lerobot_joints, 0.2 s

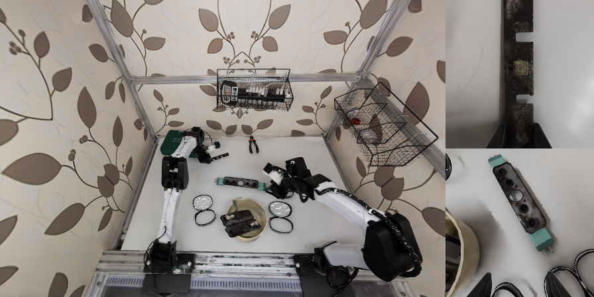R joints 20 76 48 -28 -20 -26, 286 -131 135, 38 51 -77, 80 -61 -1, 49. L joints -8 152 136 -64 18 56, 537 182 14, 14 -32 -94, -91 -42 1, 24. Camera -145 48 887, 66 4 -75, 1 -100 -4
{"right_j1.pos": 20.2, "right_j2.pos": 76.2, "right_j3.pos": 48.0, "right_j4.pos": -27.7, "right_j5.pos": -19.9, "right_j6.pos": -25.8, "right_grip.pos": 53, "left_j1.pos": -7.9, "left_j2.pos": 152.4, "left_j3.pos": 136.0, "left_j4.pos": -63.8, "left_j5.pos": 17.8, "left_j6.pos": 56.0, "left_grip.pos": 26}

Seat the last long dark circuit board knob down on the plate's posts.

{"right_j1.pos": 20.2, "right_j2.pos": 76.3, "right_j3.pos": 48.0, "right_j4.pos": -27.8, "right_j5.pos": -19.9, "right_j6.pos": -25.8, "right_grip.pos": 53, "left_j1.pos": -7.9, "left_j2.pos": 149.9, "left_j3.pos": 136.7, "left_j4.pos": -65.9, "left_j5.pos": 18.5, "left_j6.pos": 55.3, "left_grip.pos": 20}
